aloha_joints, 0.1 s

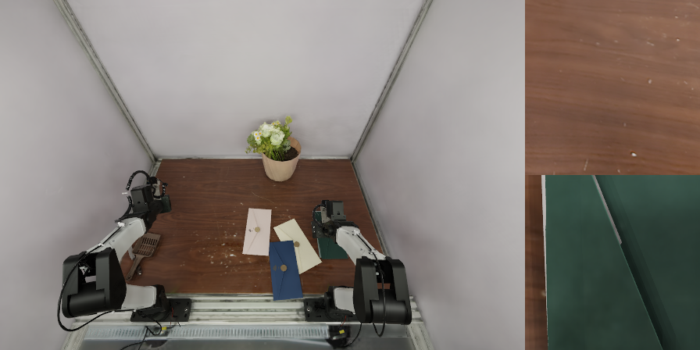R joints -2 77 36 -21 4 -4, 291 -324 44, 41 -7 -91, 0 -100 8, 79. L joints 10 81 45 -4 0 0, 391 373 128, 74 13 -66, 17 -99 0, 0. Camera -107 -60 903, 63 0 -77, 0 -100 -1
[0.167, 1.412, 0.777, -0.072, -0.006, -0.003, 0.00, -0.039, 1.342, 0.634, -0.366, 0.067, -0.068, 0.86]

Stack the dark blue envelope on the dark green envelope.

[0.167, 1.412, 0.777, -0.072, -0.006, -0.003, 0.00, 0.048, 1.246, 0.704, -0.574, 0.098, 0.002, 0.87]
